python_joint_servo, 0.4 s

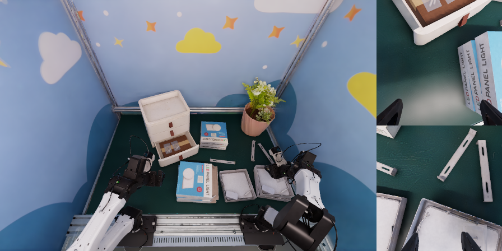R joints -39 67 45 -46 -29 -49, 244 -396 123, 56 18 -81, 28 -96 -2, 48. L joints -18 41 38 -51 10 -14, 188 215 149, 49 -33 -81, -20 -94 26, 92. Camera -127 59 897, 65 -1 -76, 0 -100 1
right.servo_j([-0.677, 1.173, 0.780, -0.795, -0.503, -0.859])
right.gripper.move(0.048)
left.servo_j([-0.312, 0.722, 0.669, -0.895, 0.168, -0.249])
left.gripper.move(0.092)

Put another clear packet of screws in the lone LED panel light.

right.servo_j([-0.317, 1.057, 0.776, -0.775, -0.308, -0.457])
right.gripper.move(0.047)
left.gripper.move(0.093)
